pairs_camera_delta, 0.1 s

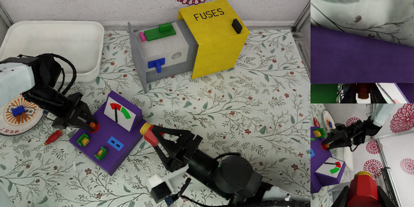R 4 76 539, -82 -51 25, 13 -60 -79, 38. L -188 61 694, 62 53 58, 28 -84 47, 20. Camera 708, 0 -49 -87

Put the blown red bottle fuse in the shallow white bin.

R: rotation rx=-0.1 ry=+0.0 rz=+0.0 grip=-38 | L: position x=-1 y=-10 z=-22 rotation rx=-0.5 ry=-0.1 rz=+0.7 grip=-20
